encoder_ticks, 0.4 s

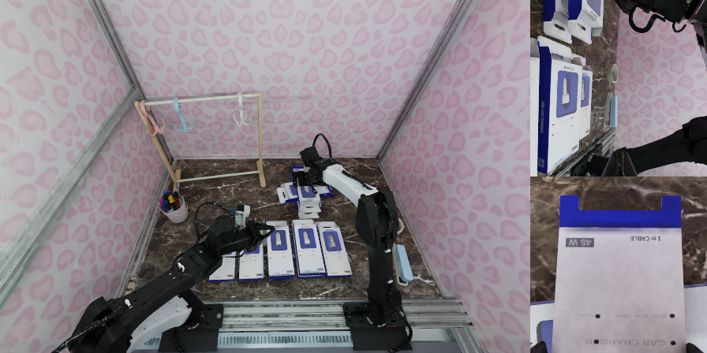R joints 22 125 106 -44 8 17, 500 -127 99, 47 4 -88, 6 -100 -1, 97. L joints -40 55 28 10 23 -79, 212 44 207, 42 -86 -27, 6 -28 96, 0. Camera -119 65 876, 64 -1 -77, -1 -100 0
2300,3470,3257,1547,2143,2239,97,1596,2674,2363,2161,2314,1152,0

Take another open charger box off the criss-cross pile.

2301,3488,3253,1543,2148,2244,98,1596,2674,2363,2161,2314,1152,0
